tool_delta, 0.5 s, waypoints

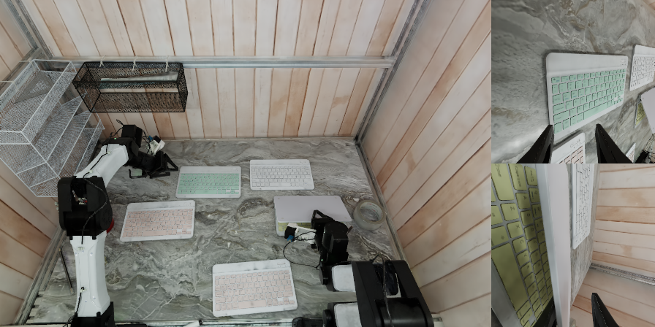R 232 830 446, -2 40 91, -1 -92 40, 31. L -273 825 635, 59 77 25, 79 -61 -1, 42. Camera 908, 0 78 63, 100 0 0

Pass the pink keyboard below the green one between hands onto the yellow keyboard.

R500450490520500498501 L500500500500500500501
